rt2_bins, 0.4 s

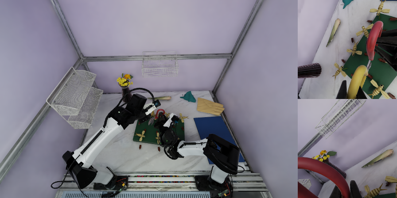R 337 -10 230, 99 8 9, 12 -77 -63, 10. L 322 76 290, 61 -36 -71, -78 -46 -43, 11. Camera -103 47 884, 66 3 -75, 0 -100 -3

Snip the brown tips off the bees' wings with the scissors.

0 125 115 135 135 114 139 255 120 97 137 174 118 143 255
